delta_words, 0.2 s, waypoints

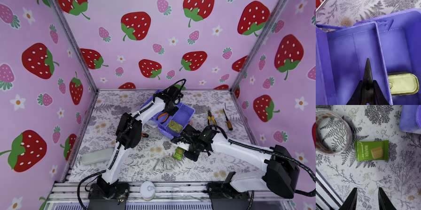R 167 787 293, -15 98 10, 47 -2 88, 33. L 87 764 577, 23 89 40, 70 13 -70, 17. Camera 877, 0 78 63, 100 0 0

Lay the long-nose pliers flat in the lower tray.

R left 75 down 7 near 42 ccw 11 tipleft 3 close 1 L right 5 down 12 away 5 tipaway 2 cw 1 tipright 1 close 17
